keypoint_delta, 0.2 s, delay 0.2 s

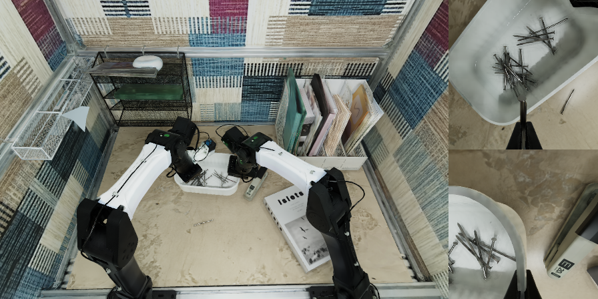R 57 786 507, -10 96 25, 98 14 -14, 5. L -109 710 462, 15 96 25, 63 10 -77, 5. Camera 886, 0 78 62, 100 0 0

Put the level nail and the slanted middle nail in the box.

R501501500505501501496499502 L501571560506492529509492519
